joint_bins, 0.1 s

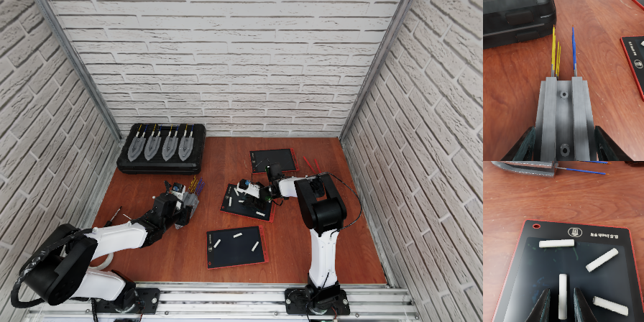R joints 16 118 64 -11 -45 -57, 369 -78 19, 9 75 -66, 99 -12 -1, 22. L joints -27 81 26 14 -10 -8, 317 166 63, 73 -20 -66, -27 -96 0, 57. Camera -134 -58 910, 63 0 -78, 0 -100 1

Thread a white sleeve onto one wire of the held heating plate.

128 128 128 128 128 128 37 129 128 127 129 129 129 125
